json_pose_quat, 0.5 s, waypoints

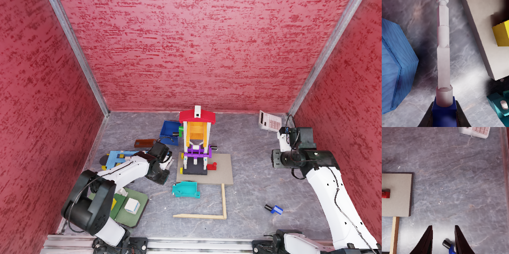R 288 -304 227, 53 0 -85, 0 -100 0, 27. L 278 182 50, 21 -8 -97, -42 -91 -2, 24. Camera -122 37 898, 65 1 -76, 2 -100 1
{"right": {"position": [0.288, -0.304, 0.227], "rotation": [0.002, -0.961, -0.002, -0.275], "gripper": 0.027}, "left": {"position": [0.278, 0.182, 0.050], "rotation": [0.015, 0.970, -0.216, 0.111], "gripper": 0.024}}

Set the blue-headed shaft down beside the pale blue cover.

{"left": {"position": [0.312, 0.178, 0.033], "rotation": [0.020, 0.976, -0.175, 0.128], "gripper": 0.000}}
